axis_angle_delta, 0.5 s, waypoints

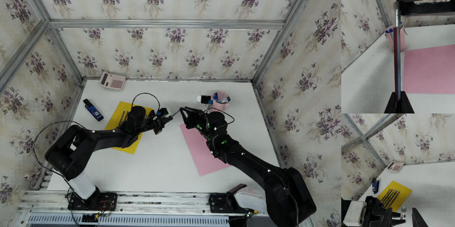R 340 -88 232, 78 61 -14, 48 -73 -49, 24. L 349 -23 146, 47 -84 -28, -88 -41 -24, 3. Camera -118 -30 868, 57 0 -82, 1 -100 1

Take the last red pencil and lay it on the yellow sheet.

right position: 6.3 -10.2 -2.1; rotation: -0.35 0.88 -0.33 32.6; gripper: 3.2
left position: 0.8 6.9 -2.8; rotation: 0.30 0.67 0.68 32.4; gripper: 0.0
